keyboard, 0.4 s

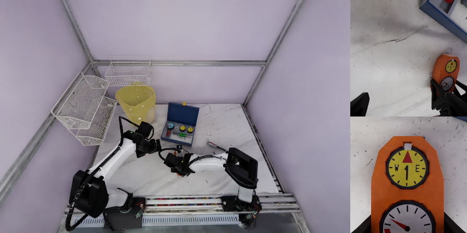R 41 881 340, -6 90 43, 99 1 12, 68. L -120 772 379, 23 95 22, 94 -28 19, 93. Camera 901, 1 77 64, 100 -2 0

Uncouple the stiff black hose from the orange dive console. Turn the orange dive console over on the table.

R> r1 w2 x41
